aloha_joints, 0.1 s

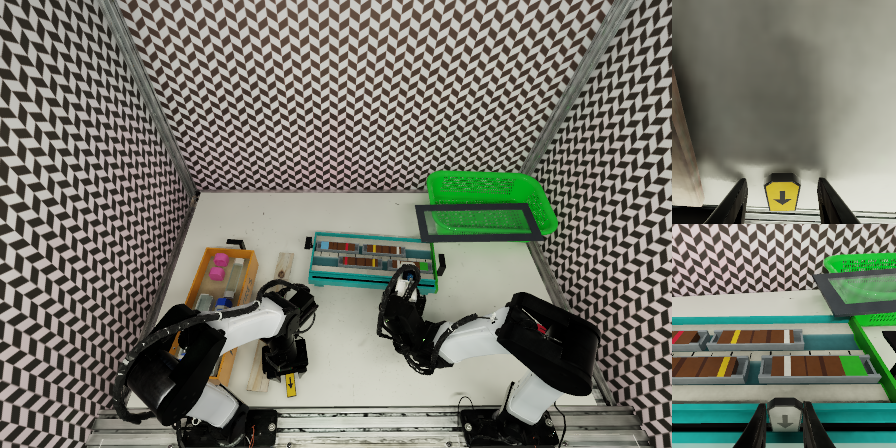R joints 55 98 31 38 58 24, 316 -93 112, 96 -9 -26, -10 -100 0, 21. L joints -35 84 36 -52 11 -46, 111 187 14, -26 -5 -96, 19 -98 0, 44. Camera -129 80 883, 63 -1 -77, -1 -100 1
[-0.617, 1.467, 0.626, -0.902, 0.198, -0.804, 0.48, 0.963, 1.702, 0.549, 0.670, 1.012, 0.425, 0.23]

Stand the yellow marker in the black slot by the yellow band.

[-0.617, 1.467, 0.625, -0.902, 0.198, -0.804, 0.09, 0.963, 1.705, 0.548, 0.678, 1.013, 0.417, 0.39]
